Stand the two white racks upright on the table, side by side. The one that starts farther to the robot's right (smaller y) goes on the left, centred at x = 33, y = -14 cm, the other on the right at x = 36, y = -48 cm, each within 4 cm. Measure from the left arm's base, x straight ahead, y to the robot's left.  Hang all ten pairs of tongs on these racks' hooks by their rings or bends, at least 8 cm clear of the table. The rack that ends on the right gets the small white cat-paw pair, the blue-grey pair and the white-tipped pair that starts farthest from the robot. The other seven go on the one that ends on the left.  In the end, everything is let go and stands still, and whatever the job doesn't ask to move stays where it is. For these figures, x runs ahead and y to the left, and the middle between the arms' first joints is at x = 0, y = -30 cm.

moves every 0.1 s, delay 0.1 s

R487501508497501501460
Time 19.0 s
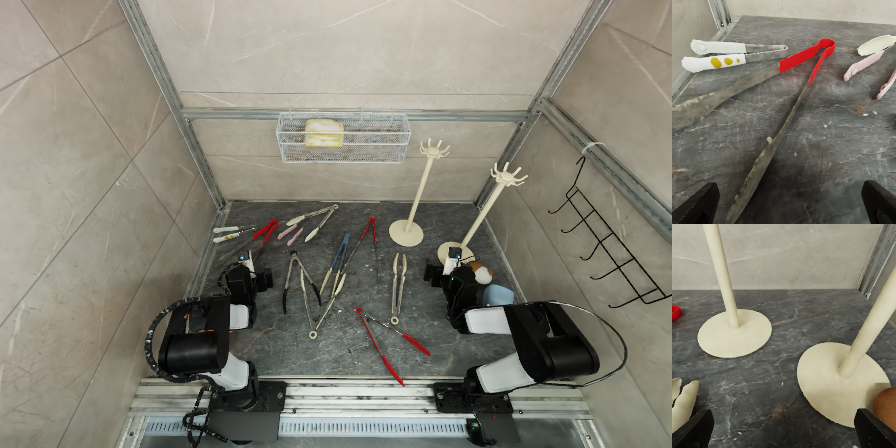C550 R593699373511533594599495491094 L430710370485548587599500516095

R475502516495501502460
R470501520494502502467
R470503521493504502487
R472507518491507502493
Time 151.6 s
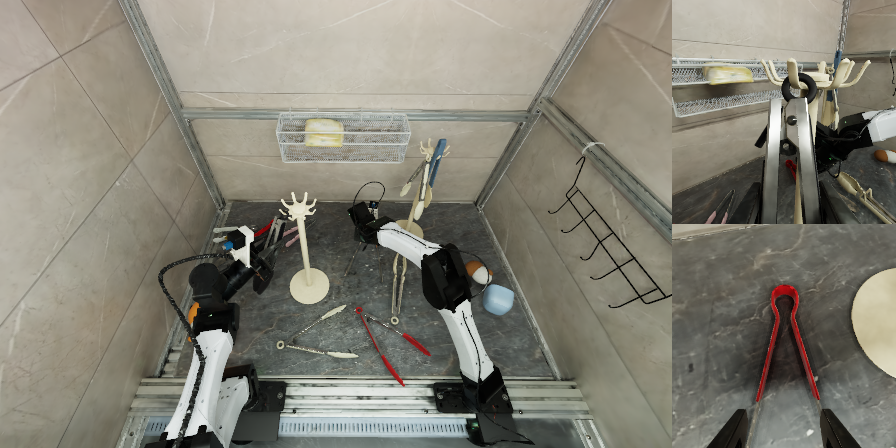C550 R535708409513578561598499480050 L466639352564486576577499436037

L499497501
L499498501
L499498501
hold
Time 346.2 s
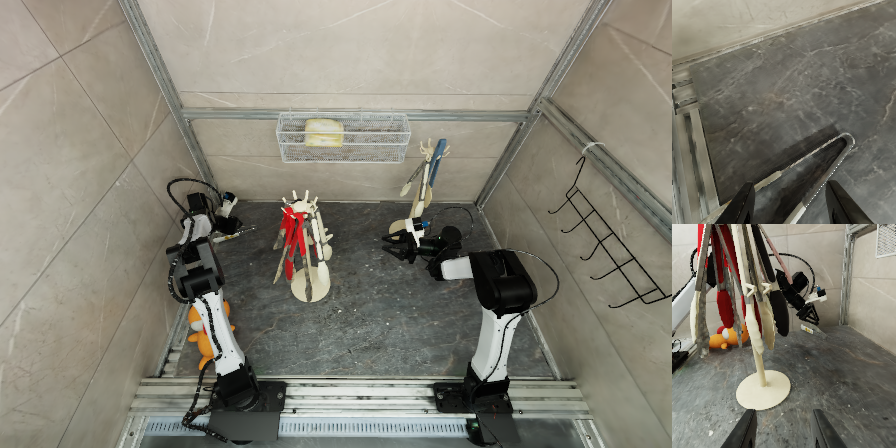C550 R541677375401498510510508599037 L403710423524573564593501463047

R535534499500504496500
R527529498499503497500
R528525501499503497500
R530523504500503497500
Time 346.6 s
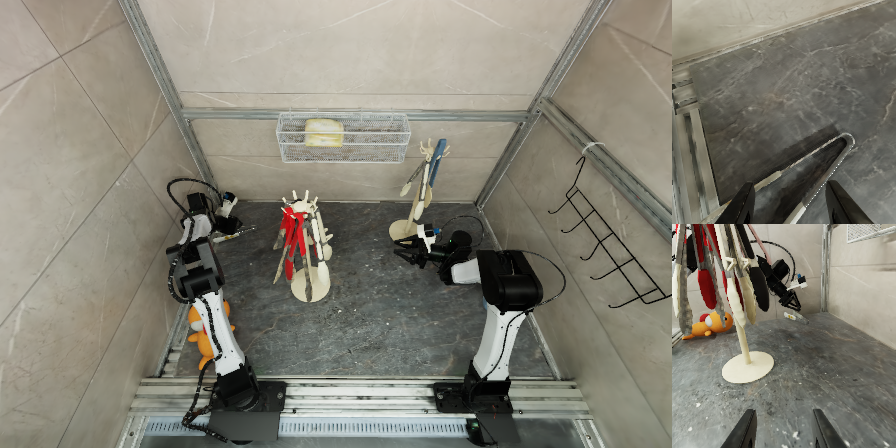C550 R551686378402501519519507598037 L403710423524573564593501463047

R534520509500503497500
R535516513500503498500
R531511514500502499500
R529508513500502499500
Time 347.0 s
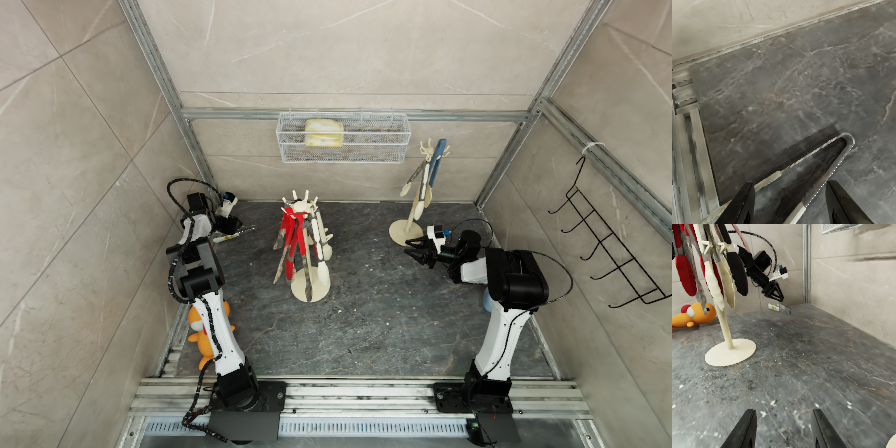C550 R563691383404504527527506596037 L403710423524573564593501463047

R527507513500502499500
R526505514500502499500
R525505516500502499500
R524506517499502499500
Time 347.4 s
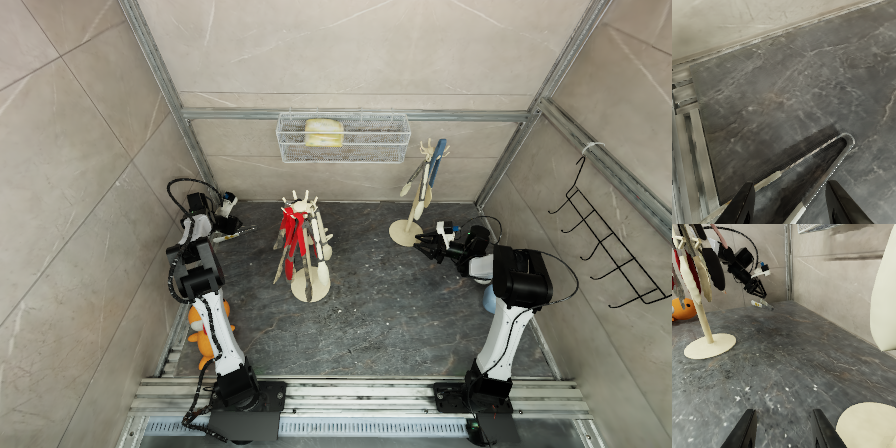C550 R572692389406505534534503594037 L403710423524573564593501463047

R523506518498502499500
R523507519498502499500
R523508520498502498500
R523510521497503498500
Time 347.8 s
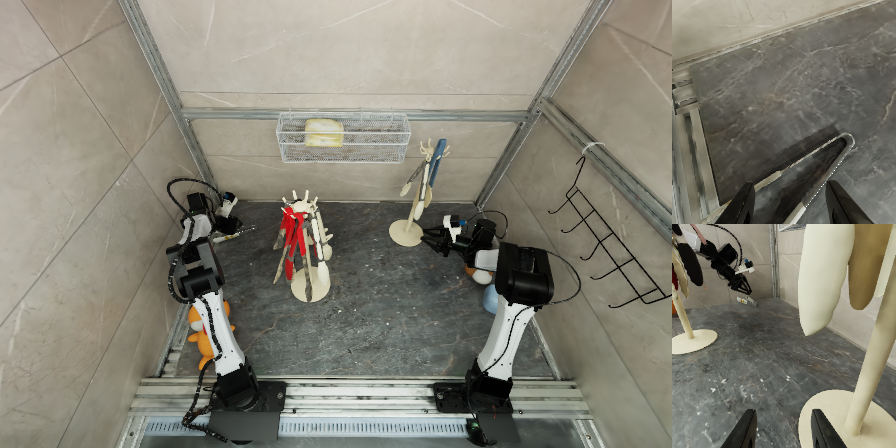C550 R580692397408507538539501592037 L403710423524573564593501463047

R525515521497504497500
R525520519496504497500
R519520513496503498500
R516521507496502499500
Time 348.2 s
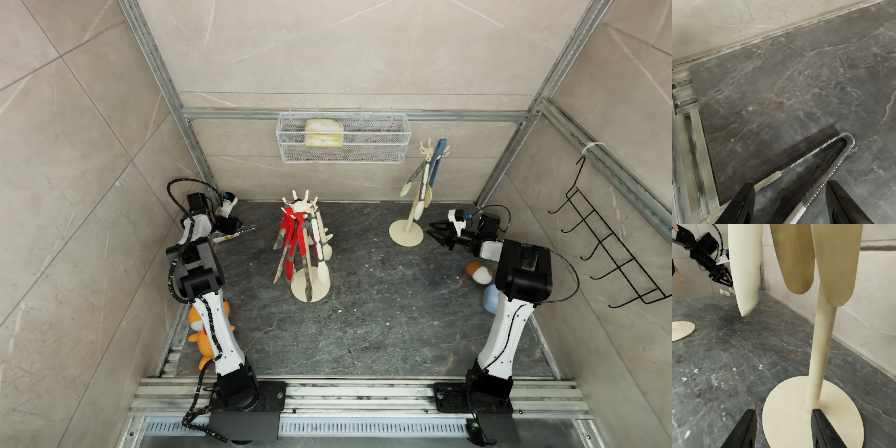C550 R588695406411511543544499590037 L403710423524573564593501463047

R512519503497501499500
R512516504
R511514503499501500500
R510511502
